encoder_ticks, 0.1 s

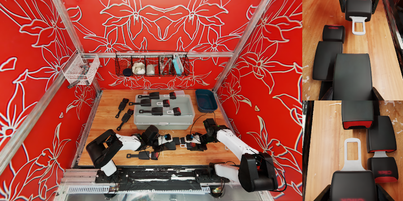R joints 4 71 37 -56 -34 -86, 166 -199 73, -3 56 -83, 100 1 -2, 53. L joints -51 94 34 17 30 22, 170 -40 57, 1 -81 -58, -100 -4 5, 48. Camera -129 66 887, 65 0 -76, 0 -100 0
2094,2851,2466,1412,1659,1064,53,1473,3117,2439,2245,2393,2297,48

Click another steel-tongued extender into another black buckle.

2096,2846,2479,1409,1654,1075,12,1477,3083,2434,2265,2423,2304,4
